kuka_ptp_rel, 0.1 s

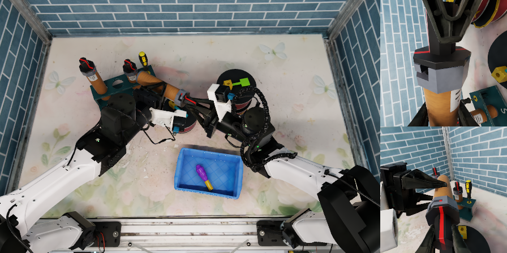R joints 32 88 35 52 -27 10, 327 -14 216, 52 85 -2, 84 -51 -18, 21. L joints -34 79 47 14 -3 88, 369 68 219, 81 -49 -32, -28 14 -95, 37. Camera 10 -12 845, 37 1 -93, 0 -100 -1

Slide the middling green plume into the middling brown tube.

R: PTP_REL {A1 0.11, A2 0.06, A3 -0.08, A4 0.20, A5 0.13, A6 0.15}
R: GRIP(8.2)
L: PTP_REL {A1 0.04, A2 -0.01, A3 0.05, A4 -0.07, A5 0.04, A6 0.01}
L: GRIP(26.2)
